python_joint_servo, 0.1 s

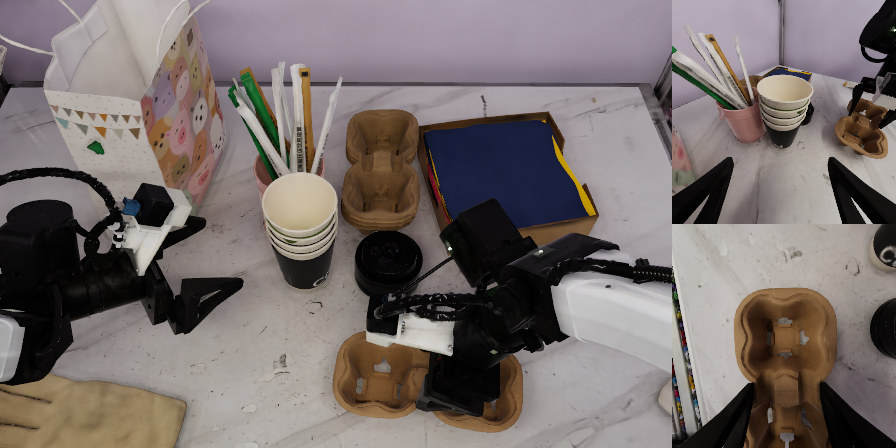R joints 29 79 42 -39 -21 -48, 192 -125 60, 2 42 -91, 99 -15 -5, 67. L joints -11 82 22 36 45 16, 303 121 133, 51 -82 -27, -85 -53 2, 92. Camera -104 -30 722, 61 2 -79, 2 -100 -1
right.servo_j([0.502, 1.386, 0.735, -0.681, -0.366, -0.844])
right.gripper.move(0.067)
left.servo_j([-0.184, 1.429, 0.380, 0.630, 0.780, 0.285])
left.gripper.move(0.092)

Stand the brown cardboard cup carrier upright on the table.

right.servo_j([0.499, 1.411, 0.724, -0.591, -0.396, -0.868])
right.gripper.move(0.056)
left.gripper.move(0.093)
